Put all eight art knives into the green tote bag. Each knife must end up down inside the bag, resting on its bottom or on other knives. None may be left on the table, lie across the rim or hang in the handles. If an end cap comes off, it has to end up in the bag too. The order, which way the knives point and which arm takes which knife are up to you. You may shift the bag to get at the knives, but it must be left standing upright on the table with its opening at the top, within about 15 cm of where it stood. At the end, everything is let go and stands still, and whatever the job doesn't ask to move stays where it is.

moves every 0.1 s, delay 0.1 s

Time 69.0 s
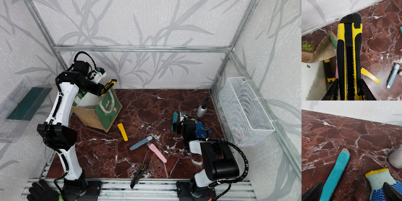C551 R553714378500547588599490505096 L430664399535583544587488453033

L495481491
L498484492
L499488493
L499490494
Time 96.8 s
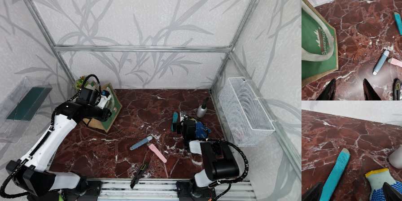C551 R553714378500547588599490505096 L442671363528583548591494458044

L522512491506510501500
L521512492507510501500
L521514492507511501500
L524521487506513501500
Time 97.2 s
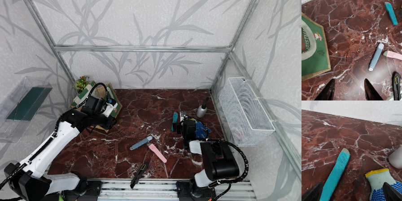C551 R553714378500547588599490505096 L449678356533583545585495447046

L520514492506511501500
L520515494506511501507
L521517494506512500507
L524524489505514501500
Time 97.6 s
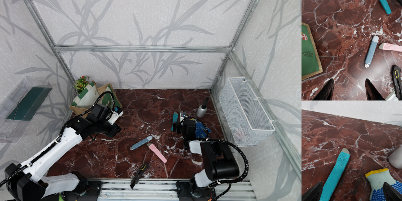C551 R553714378500547588599490505096 L455685349536584540578496437051

L520519492504511500500
L521519494504511499500
L522521495505512499500
L524529491504514500500
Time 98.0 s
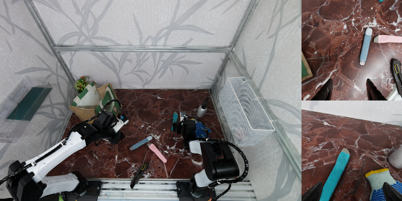C551 R553714378500547588599490505096 L460694344539585535570497429052

L521523493503512499500
L521525498503511499500
L523529501503510499500
L524534499503511500500
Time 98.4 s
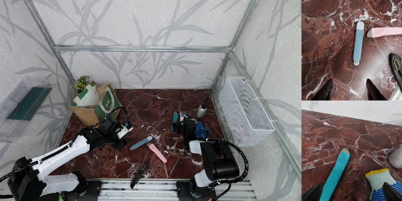C551 R553714378500547588599490505096 L465703339541586530562498421052

L521530499502509500500
L519522505504507498500
L518517510504504497500
L516517510504503497500
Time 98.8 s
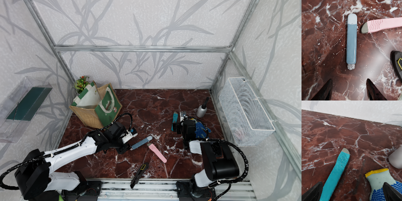C551 R553714378500547588599490505096 L469713337542587526556498417052

L514516508503503498500
L512513507503503498500
L511510507503502498500
L510510506503502498500
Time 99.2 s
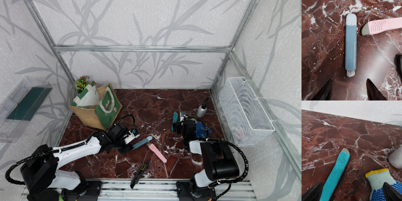C551 R553714378500547588599490505096 L471717338543587526554498416052

L509511505502502499500
L509512504502502499500
L508511504
L506508504
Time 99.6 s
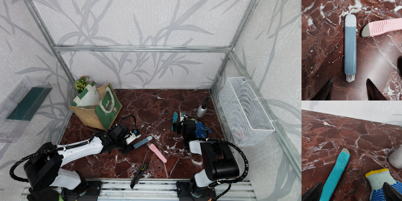C551 R553714378500547588599490505096 L473720339543586526554498416052

L505505504
L504504504
L504504503
L503505503
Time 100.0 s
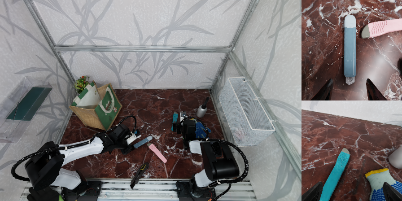C551 R553714378500547588599490505096 L474720339544586526553499415052

L503505502
L502504502
L502502501
hold
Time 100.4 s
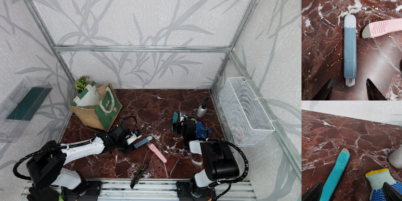C551 R553714378500547588599490505096 L474722340544586526553499415052

hold
hold
hold
hold
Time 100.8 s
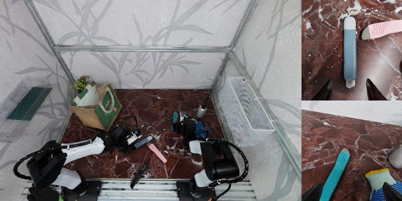C551 R553714378500547588599490505096 L475721340545585527553499415052

R495497499494504501500 L506512505
R491495498488508502500 L513523511498501500500
R488491497484512504500 L513527511
R489491495482514504500 L512520511
R493500489478516504486 L513505511503500496500
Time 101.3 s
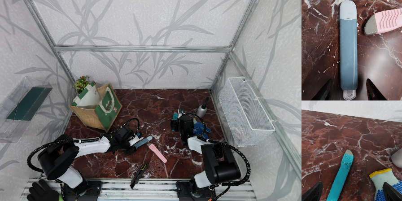C551 R548710380502553585600493501096 L476731340541588523552498415052

R495507485475517504486 L511500510504500495500
R495510485474517505481 L507499507503500497482
R495514485473517505488 L505498504502500497482
R496523486473516505478 L502499502501500498490
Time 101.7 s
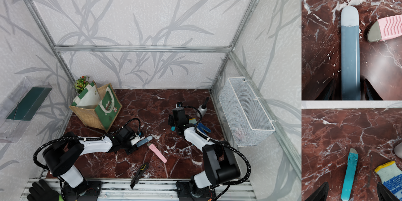C551 R543706381507567574599500490074 L478732343544586525552498415040

R496528487473516505484
R499539493478513503490 L501500500499500500484
R501545499483509502500 L501499500499500500484
R502542500488505502500 L501499501499500500491
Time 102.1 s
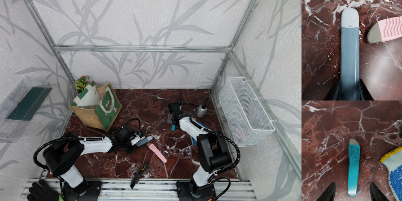C551 R541713382512581557597503476055 L478732343545586526552499415028

R502526499493503501500 L501499501499500500492
R501508502498502501500 L501499500499500500492
R501499504 L501484500
R501499503 L501469500
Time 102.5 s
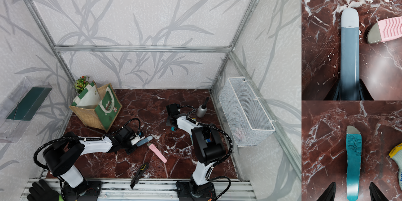C551 R541722381512586549597501474054 L478732343544586525552498414028

R502499503 L500469500
R502499503 L498457504502499498490
R502500502 L495453506503499498490
L492448507503499498490
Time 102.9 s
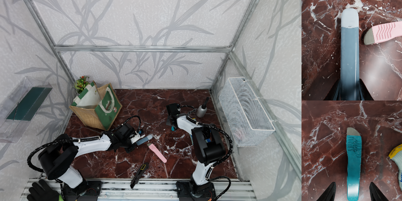C551 R541721382512586550596502473054 L478725342543587523552497414028

R501503499 L493456508503499498490
R501502499 L487459510503498498490
R501502499 L482461511502498499490
L478456514503497499490
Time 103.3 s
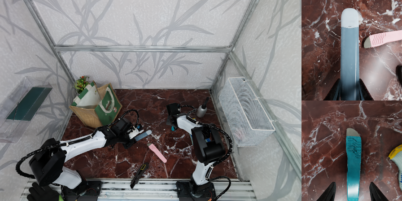C551 R541721382512586550596502473054 L476714345544586525553498415028

L484459512504498498490
L484458512505499498490
L480460512504499499490
L475457516505498499490
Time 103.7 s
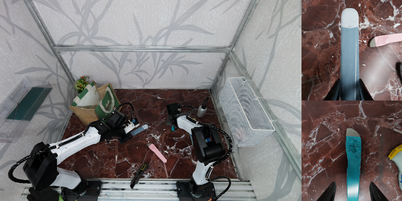C551 R541721382512586550596502473054 L471705349543586528555499417028

L480461514505498498490
L480461513506499498490
L478462512505499499490
L473458516506498499490
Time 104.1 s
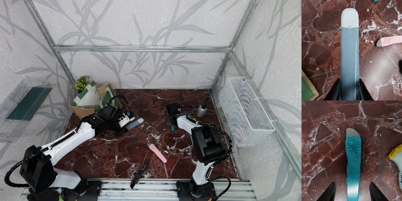C551 R542721382512586550596502473054 L464696354542585531558501418028

L479462513506499498490
L479463512506500498490
L477463512505500499490
L473459516506499499490
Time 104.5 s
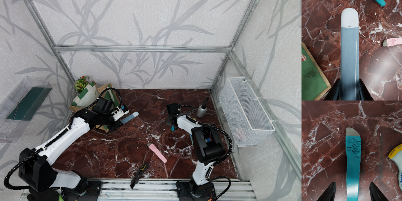C551 R542722382513586550596502473054 L457688360541585534560503420028

L479466513506500499490
L479471512504500500490
L477475512503500501490
L471470517503499502490
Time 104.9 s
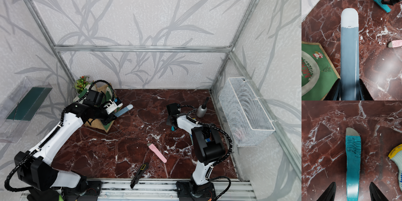C551 R542722382513586550596502473054 L449678365540583539562506422028

L477474513504500501490
L477475512503501501490
L476476511502501501490
L470472517503500502490
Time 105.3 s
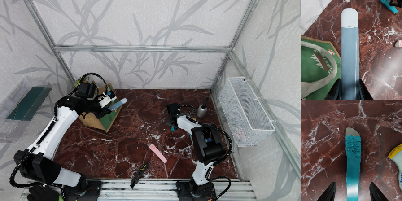C551 R542722382513586550596502473054 L441671371538583542564509423028

L476477513503500501490
L476479511503501502490
L474481511502501502490
L470478516502500503490
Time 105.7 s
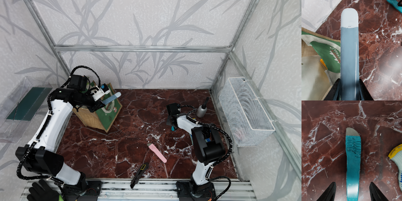C551 R542722382513586550596502473054 L433665377535583544565512425028

L475481512
L479487508501501502490
L482491505499502502490
L482492506500501502490
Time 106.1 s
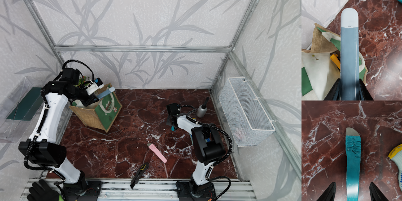C551 R542722382513586550596502473054 L424660382532583545565515426028

L483492507
L487493503500501502490
L489492503
L491492503
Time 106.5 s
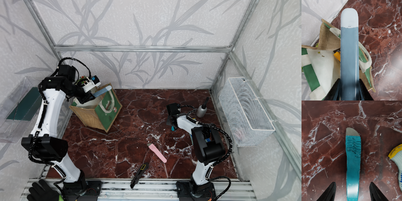C551 R542722382513586550596502473054 L419660385530585544565516425028

L490494501
L490494502501500501490
L491493503
L494493502
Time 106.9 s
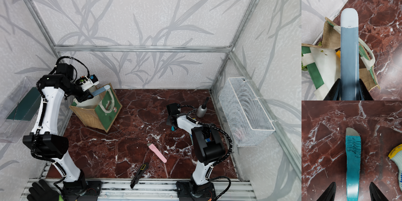C551 R542722382513586550596502473054 L417659386529585544564516425028

L495494500
L497495499
L497494499
L498494500
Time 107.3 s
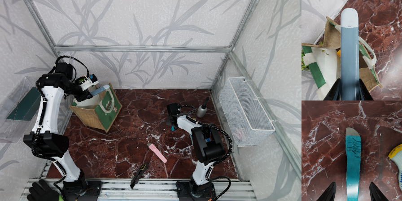C551 R542722382513586550596502473054 L416659387529586543564517425028

L498494500
L498495500
L499496500
L500497500
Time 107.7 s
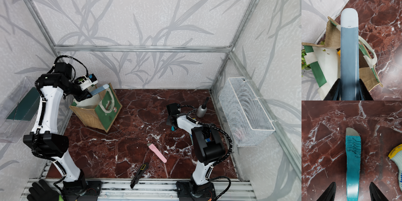C551 R542722382513586550596502473054 L415658387528585544564517425028

L501497500
hold
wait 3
R502509508 L487498505500502502490
R505518516 L474497511499504505490
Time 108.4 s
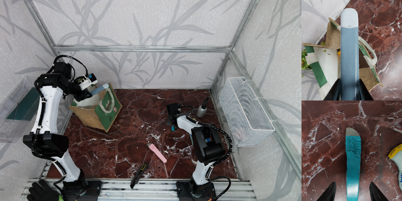C551 R542722382513586549596502473054 L415657387529585545564518425028

R505522517 L465508516497506508490
R502519514 L463525514492507511490
R497510511503498502500 L470535507488508511490
R495506509503497502500 L481543503485506512490
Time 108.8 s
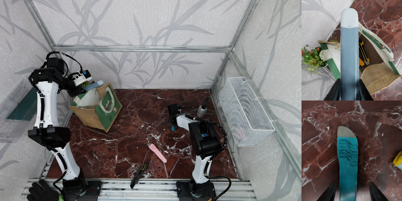C551 R544729385515587547596499471054 L405657394525586545560523423028

R496506506502498502500 L488547499483503512490
R496506503502498502500 L493544495483501511490
R496505502501498502479 L498548497482498509490
R497504501501498502479 L504553498480496507490
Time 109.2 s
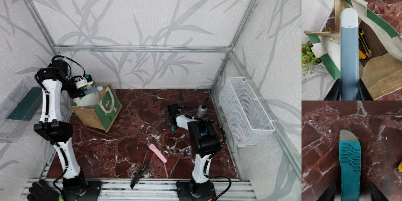C551 R544730387514586549596501472050 L401667395519592534555519419028

R497504499500498501489 L505550497481495506490
R498504498 L506551498481492503490
R498505497 L507552496481489500490
R498505497 L506545496483489499490
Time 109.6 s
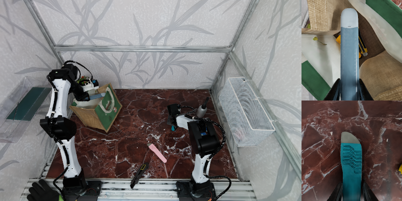C551 R544730387514586550596501472034 L403679395515597520557508418028

R498505497499499501484 L509548496484487497490
R498504498499499501484 L512549498486485494490
R499502498499499501489 L512542496488487495490
R499502498499500500490 L517539498492485493490
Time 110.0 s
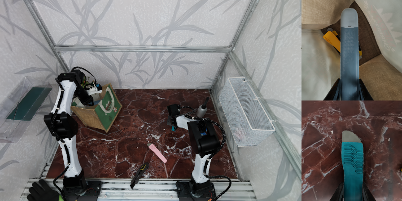C551 R543731387513586550596502473028 L405693394517598508566494425028

R499502498499500500490 L521538499495483492490
R500502498 L519531497496486493490
R498487498 L520524497499483495490
R496473498 L520517500501481497490
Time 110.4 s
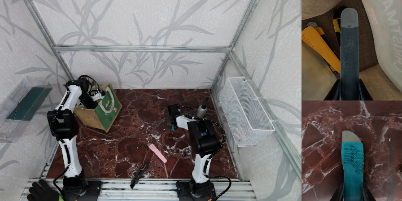C551 R543731387512586550596502473028 L410708393523597501575483436028

R484464498499503500490 L517512497501484498490
R474456500501506501490 L513507500501488499490
R464449503504509501490 L508503500501491499490
R461454503504511500490 L505499498500494500514
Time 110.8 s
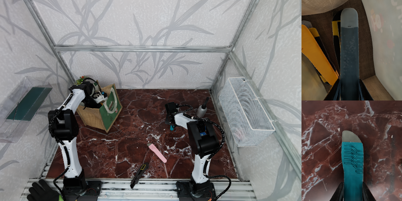C551 R538727386512588546596501472028 L414713393525597505582482446028

R463461502504514499490 L503498495499496500513
R465470500503516498490 L503497494499497501509
R479484498501514497490 L502498493
R479491496499514497490 L502498493
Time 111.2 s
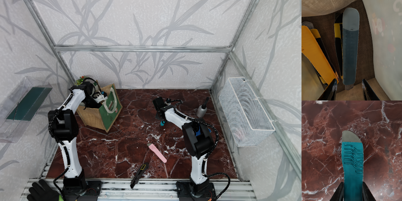C551 R523716389513586548594505465028 L415713393526596506583481448039

R477491497500515497490 L502498494
R467487501502516497490 L502497495
R474487499503512497490 L501498495
R475490497502512497490 L499500495
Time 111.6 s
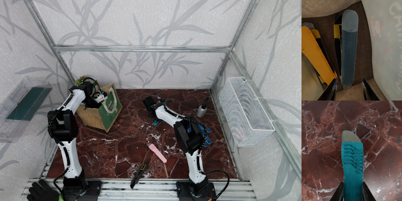C551 R512717389518587545590504456028 L416712393526596508584481449039

R477492497502514496490 L498502496
R469494501502515496490 L498502498
R477494498502512496490 L498501498
R479501494502511496490 L499501498
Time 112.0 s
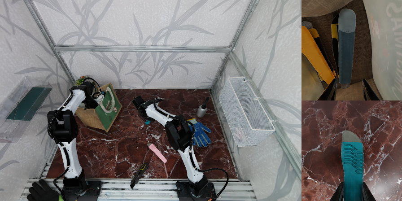C551 R500717390521587544585505448028 L416712393525597507584482450039

R485505494501512495490
R482507499502511496490
R486507499502510496490
R495506495502507495490
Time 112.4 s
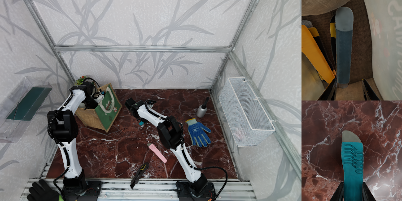C551 R491723390525588541580505441028 L415712392525597507585482450039

R502504497503505495490
R505502499503504495490
R506503501504503496490
R505503501503502496490
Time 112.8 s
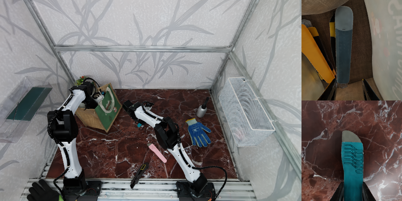C551 R489726389527588539578504438028 L415712392525597506585482450039

R504502501503501496490
R503500502504501496490
R503502502504501496490
R504502501503501496490
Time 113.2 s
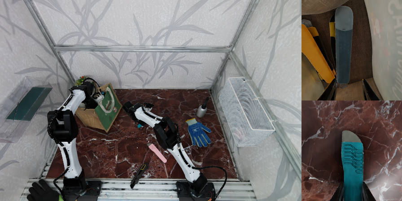C551 R489729389527588539578504437028 L415712392525597506585482450039

R504502501503501496490
R504501501503501496490
R504500501503501496525
R503500500502501496525
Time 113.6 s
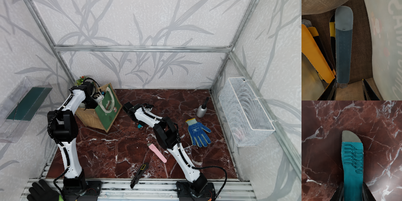C551 R489730389527588540578504437032 L415712392525597506585482450039

R503500499502501496517
R503499499502501496500
R503496500502501497500
R503496500502501497500
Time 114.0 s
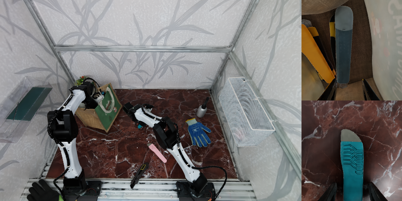C551 R490731389528587540578504437052 L415712392525597506585482450039

R503496499502501497500
R502496499502500497500
R502497499
R502498499
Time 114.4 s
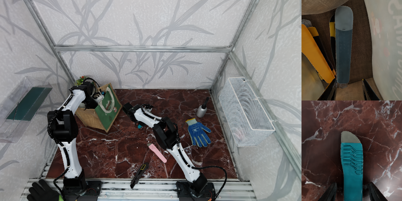C551 R490731390530586541577504437052 L415712392525597506585482450039

R503499499
R502499499
hold
hold
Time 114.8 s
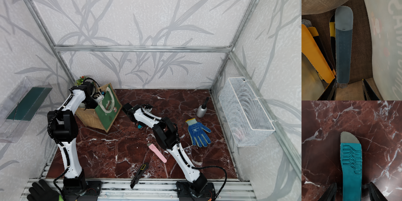C551 R490730389531586542577503437052 L415712392525597506585482450039

R501486499 L498486506504504498500
R501471500 L496471511508507496500
R509453498500498501500 L494455515512511493500
R516437497502497502500 L493444518514513491500
R531433491503494501500 L493440513512513491500
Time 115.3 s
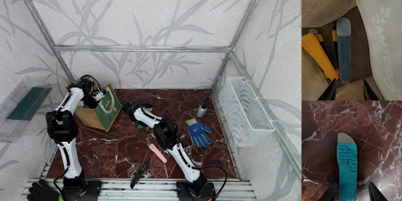C551 R492727388532586540578500437052 L415704395528595512581483443039

R543434488504491501500 L497441508510513491500
R546448491505491501500 L503452501506512492500
R540462497506491502500 L507466495503510492500
R533472500507490502500 L508472491501508493500
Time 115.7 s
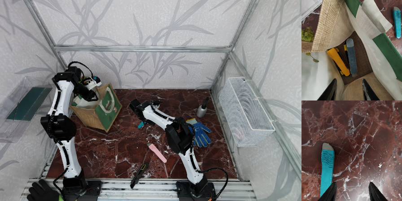C551 R506711381532585541581498442052 L413681400535590525573491433039

R518480503506491503500 L506485493499506494500
R519479504507491503500 L508483492502506495500
R523477503508491504500 L512483485502507495500
R531477499508491503500 L515476482505508495500
